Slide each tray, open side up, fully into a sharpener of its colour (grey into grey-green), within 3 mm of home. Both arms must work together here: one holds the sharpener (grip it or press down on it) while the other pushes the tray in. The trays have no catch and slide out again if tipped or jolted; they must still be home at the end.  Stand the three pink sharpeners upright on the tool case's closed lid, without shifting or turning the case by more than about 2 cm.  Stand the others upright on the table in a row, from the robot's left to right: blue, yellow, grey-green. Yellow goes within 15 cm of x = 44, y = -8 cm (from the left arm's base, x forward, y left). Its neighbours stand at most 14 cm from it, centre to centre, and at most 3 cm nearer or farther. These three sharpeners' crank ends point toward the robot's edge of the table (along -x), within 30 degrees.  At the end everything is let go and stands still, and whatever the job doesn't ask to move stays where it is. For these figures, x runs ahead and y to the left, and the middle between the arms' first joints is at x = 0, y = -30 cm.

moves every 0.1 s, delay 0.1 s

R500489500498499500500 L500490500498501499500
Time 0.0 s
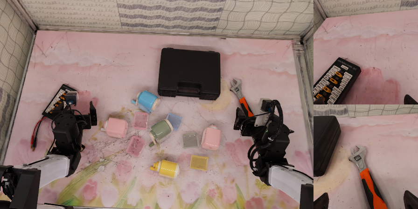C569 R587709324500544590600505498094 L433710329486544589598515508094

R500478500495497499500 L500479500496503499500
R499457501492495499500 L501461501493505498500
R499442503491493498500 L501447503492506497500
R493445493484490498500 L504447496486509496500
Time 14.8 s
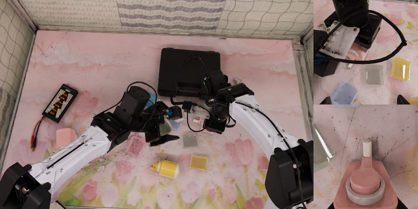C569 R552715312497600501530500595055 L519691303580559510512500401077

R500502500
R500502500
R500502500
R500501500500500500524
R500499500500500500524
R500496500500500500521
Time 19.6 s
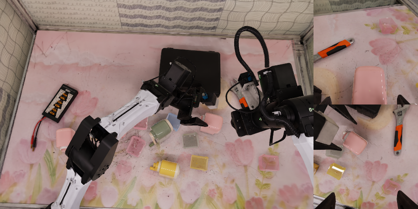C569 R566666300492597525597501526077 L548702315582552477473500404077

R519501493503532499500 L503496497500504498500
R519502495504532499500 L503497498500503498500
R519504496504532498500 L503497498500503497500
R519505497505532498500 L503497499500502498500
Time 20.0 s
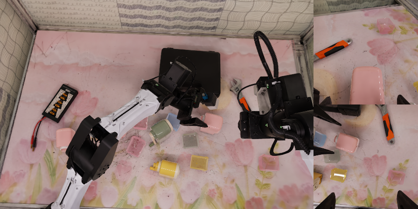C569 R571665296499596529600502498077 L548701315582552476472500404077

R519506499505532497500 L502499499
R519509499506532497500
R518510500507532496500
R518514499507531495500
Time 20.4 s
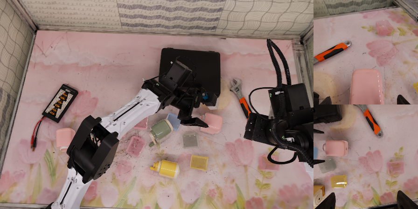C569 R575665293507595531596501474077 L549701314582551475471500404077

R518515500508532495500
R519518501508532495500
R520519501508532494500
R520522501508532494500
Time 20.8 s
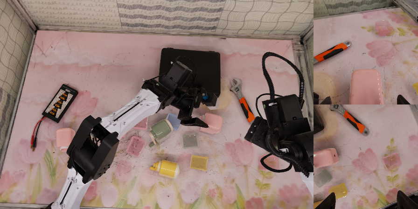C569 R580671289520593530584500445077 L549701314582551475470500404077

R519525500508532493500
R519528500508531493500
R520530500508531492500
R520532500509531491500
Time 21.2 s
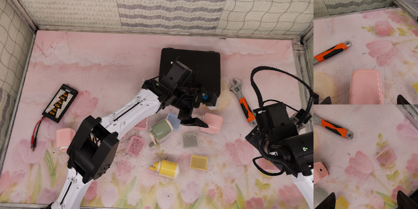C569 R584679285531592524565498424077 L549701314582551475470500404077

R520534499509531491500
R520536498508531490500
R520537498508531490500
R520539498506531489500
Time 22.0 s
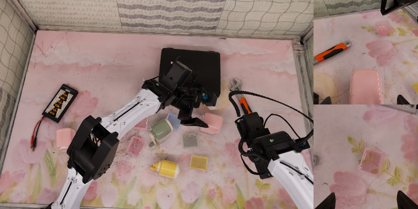C569 R591699281548587509521498402077 L549701314582551475470500404077

R516522497502517490500
R515519496501513491500
R514515497501511491500
R513513497501509491500
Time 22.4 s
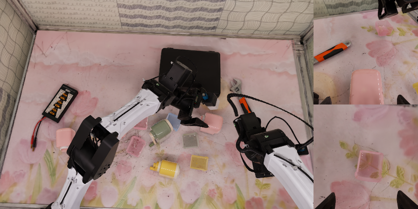C569 R593704281551586504507500400077 L549701314582551475470500404077

R513513496500508491500
R513513495499508491500
R513511495499507492500
R513511495498506492500
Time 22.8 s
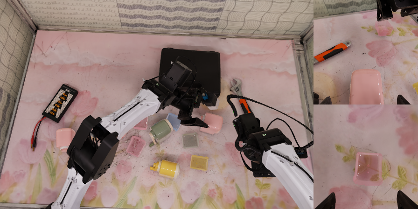C569 R594707280552585500498501400077 L549701314582551475470500404077

R513512494498506491500
R511510494498505492500
R510508495498503492500
R510505495498502492500
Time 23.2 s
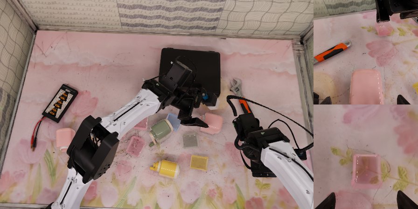C569 R595709280553585498494502400077 L549701314583550475470500404077

R510504495498501492500
R510504495497501492500
R510504495497501492500
R508503496497500493500
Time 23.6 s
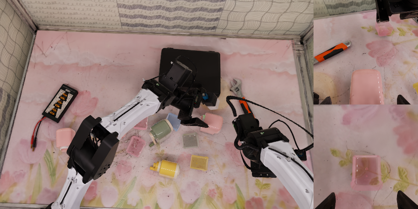C569 R595710280554584497493501400077 L549701314583550475470500404077

R506501497499500495500
R504500499
hold
hold
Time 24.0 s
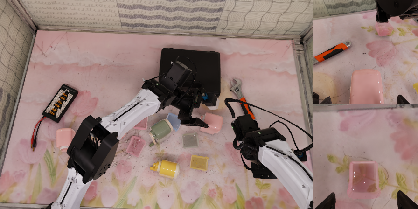C569 R598710279559581496493500400077 L549701314583550475470500404077

hold
hold
R498514502500501501500
R497527504500502501500
R497535503
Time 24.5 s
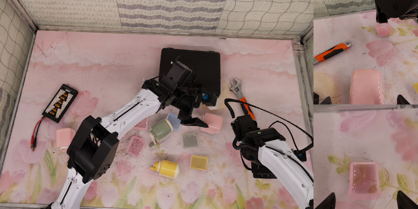C569 R598713279559580495492499400077 L549701314583550475470500404077

R497535505
R496525506503501502500 L505509497
R496517507504501503500 L509517495
R496511507503501503500 L511523493
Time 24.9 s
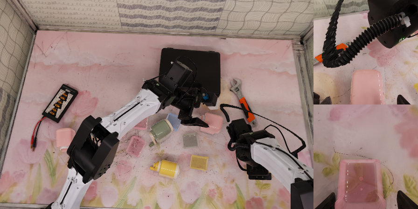C569 R598722279560580493491498400077 L550701314583550475470502405077

R497507504502501502500 L507526494
R497505502 L502524497
R497503501 L499518501
R498502500 L498514501
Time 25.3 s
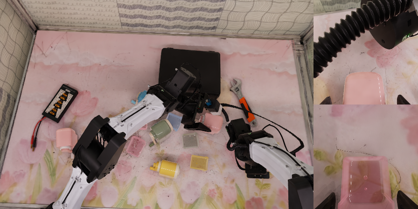C569 R597723280560580494491500400077 L552708312582551474470501405077

R498502500 L498513501
R498501500 L498512500
R498501499 L497513500
R498501499 L497513499
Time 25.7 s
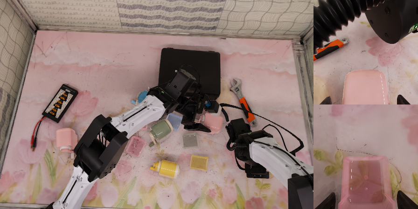C569 R597724280559580494491500400077 L553710313583550475470502405077

L497513499
L496511499
L496509499
L496507499
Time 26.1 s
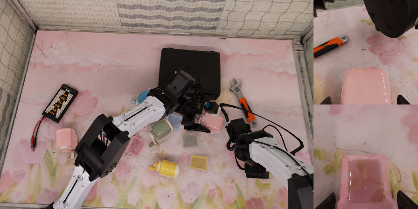C569 R597724280559581494491500400077 L553712313583550475470502405077

L497506499
L496506499
L496506499
L497505499
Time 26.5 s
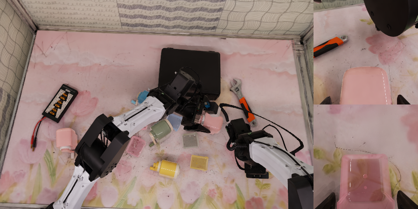C569 R597724280558581494490499400077 L552713312583550475470502405077

L498503500
hold
R500499500500499500460
R500499500500499500460
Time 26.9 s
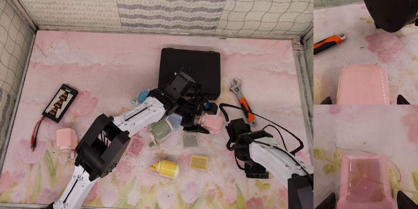C569 R597724280558581494490499400059 L552714312582551474470501405077

R500499500500500500460 L500500500500500500460
R501500500500500500460 L500500500500500500460
R501500500500500500460 L500500500500500500460
R500500500500499500460 L500500499500500500460
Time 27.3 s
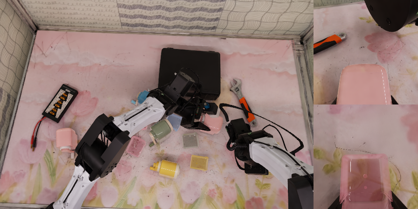C569 R597724279558581494490499400054 L552714312582551475470500405054

L500500499500500500460
L500500500500500500460
R501491500
R501483500
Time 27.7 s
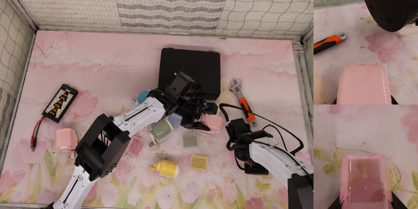C569 R597724280558581494491500400054 L552714312583550475470501405054

R498473500500496500490
R494467500500493500490
R488471499500485500490 L499492499
R484477497499479499490 L499484499
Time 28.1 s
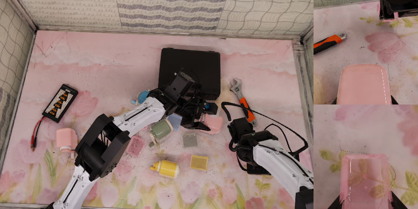C569 R595717280558582499495502400054 L552714312583550475470501405054

R482484495498475499490 L499470499
R484488492496474497490 L499455500
R490492494497481497490 L500455500
R492493497498483497490 L501442501502500497490
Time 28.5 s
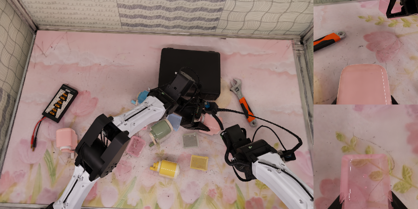C569 R589713278555583512517502402054 L551713312581552473471497404054

R493493498499483497490 L502429502504501495490
R490493498499482497490 L503418503505501494490
R493493501500486497490 L504424504506501493490
R493493501501486497490 L496426497506502494490
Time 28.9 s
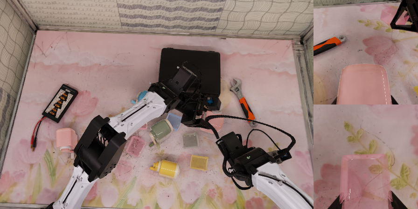C569 R586712277552583519533501406054 L552705312580553473471495405054

R492493500501484497490 L488430490504503495490
R489492500501482497490 L484431487504503495490
R488491502502482498490 L476434484505505493490
R488492502502482497490 L468438481505506492490
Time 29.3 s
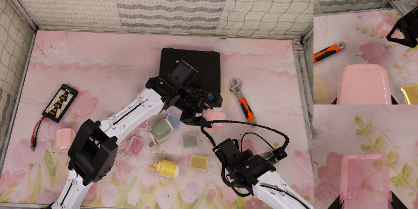C569 R582710276548583528549500413054 L548693309579554472470495405054

R488493501502482497490 L463448476504507492490
R487493501502481498490 L460459472503509492490
R487492502502481498490 L461467469502510492490
R487492502502481498490 L462470468502510491490
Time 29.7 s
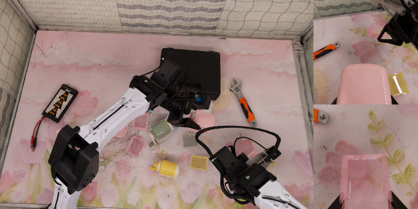C569 R578709274543583536565500424054 L536688304578554468465495406054

R485492503502481499490 L462471468502510491490
R485493502502481499490 L462470468503510490490
R484493502502481499490 L462470469503510489490
R483493501502480499490 L462473468503510489490
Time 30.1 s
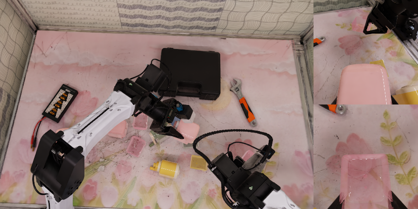C569 R575707273536583543578499437054 L523688297576553463459495409054

R481493501502479500490 L462476467502510490490
R482493501502481500490 L467478469502509490490
R480493501502479501490 L469479470501509490490
R477493500501476501490 L470480471501508490490
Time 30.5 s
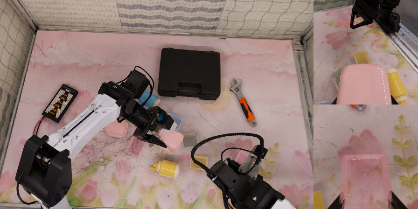C569 R571705272528582550588498453054 L512689290574552458452496412054

R474492499501473501490 L475479475501507491490
R471491499501471502490 L481478479501505491490
R470492498500471502490 L490475485501504491490
R470492498500471501490 L496475488500502492490
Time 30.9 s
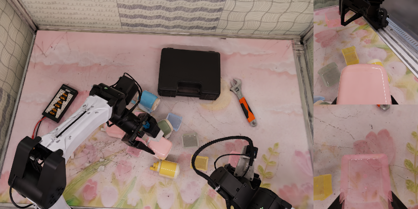C569 R566704271516582555597498475054 L505690286573551454448497415054

R469491498501470502490 L499475491500501493490
R468491497501470502490 L500475492499500493490
R467490497501469503490 L500475492499500493490
R466490497501469503490 L500475492499500493490
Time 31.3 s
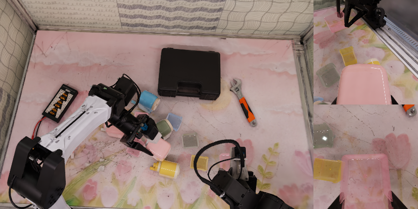C569 R559702269499583556600497505054 L504690285572551453446499416054

R466489497501469503490 L500478494499500494490
R465487497502469504490 L500485496498499496490
R464485497502468505490 L500494499
R463483498502468506490 L500498501
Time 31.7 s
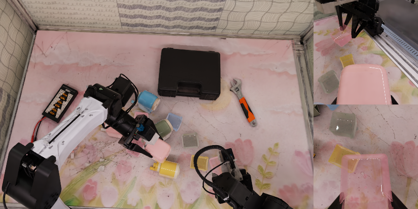C569 R553701267486585551594496533054 L504684283575546453446500416054

R462481498502468506490 L500500502
R460478499503469507490 L500501502
R458475500504468509490 L501501502
R457475501504468509490 L501501502
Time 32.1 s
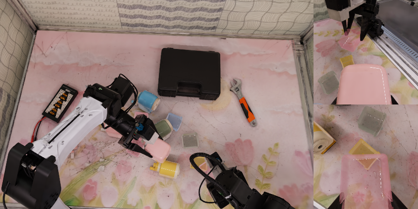C569 R547700265472586542581497559054 L504684283575546453447500415054

R456476502503469509490 L501501502
R455475503504470509490 L501501502
R462477504504478509490 L501501502
R465478507505483509490
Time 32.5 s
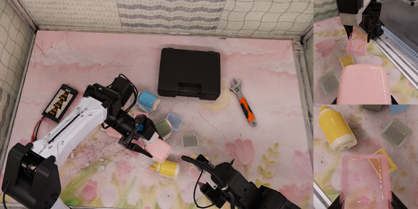C569 R540699264463587532564499577054 L504684283575546453447500415054

R467480509505488509490
R467479511505491510490
R469479512505493510490 L500502501
R472480511504494510490 L500502500
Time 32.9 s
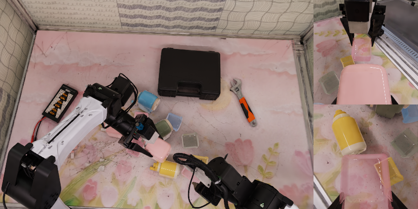C569 R536699265461588529558499582054 L504683284575546453447500415054

R473480512504495510490
R473480512504496509490
R473481512504497509490
R474481512505497509490
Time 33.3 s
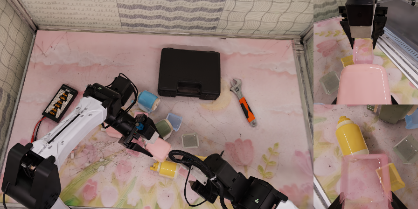C569 R533699266460588527556499583054 L504683284576546453447501415054

R477481510505498509490
R479481509505498509490
R480481508504498509490
R481481508504498509490
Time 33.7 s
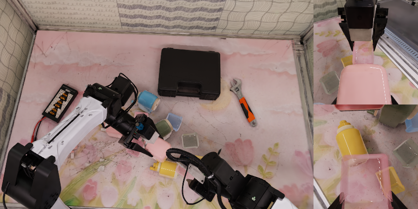C569 R532699267460587528555499583054 L504683284576546453447501415054

R482482508504498509490
R482482508504498509490
R484484507504498508490
R488489504503499505490
